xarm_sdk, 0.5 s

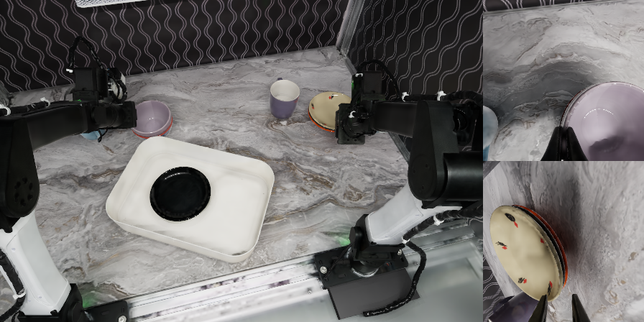R 343 -392 61, 54 -14 -83, -80 21 -56, 24. L 498 170 81, 61 -24 -75, -25 -96 10, 7. Camera -128 1 723, 54 -13 -84, -23 -97 0
right.set_servo_cartesian([342.8, -391.8, 61.0, -145.9, 0.4, -104.6])
right.set_gripper_position(216)
left.set_servo_cartesian([497.7, 170.4, 80.8, 172.5, -40.6, -9.6])
left.set_gripper_position(68)

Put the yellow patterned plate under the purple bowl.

right.set_servo_cartesian([343.8, -394.6, 43.3, -147.2, 0.5, -104.3])
right.set_gripper_position(225)
left.set_servo_cartesian([497.8, 170.3, 80.7, 172.5, -40.7, -9.5])
left.set_gripper_position(0)
